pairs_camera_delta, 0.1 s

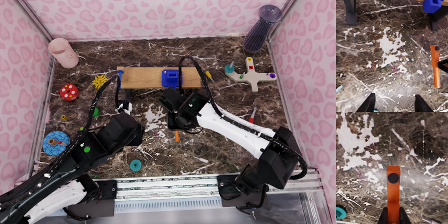R 37 51 800, -14 26 95, 99 -2 15, 15. L -116 61 727, 30 -19 94, 95 -1 -30, 48. Camera 879, 0 -34 -94

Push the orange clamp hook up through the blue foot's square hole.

R: position x=+8 y=-15 z=-17 rotation rx=+1.4 ry=-0.9 rz=+7.2 grip=-15 | L: position x=+26 y=-7 z=+0 rotation rx=+6.3 ry=+4.5 rz=-5.1 grip=+1
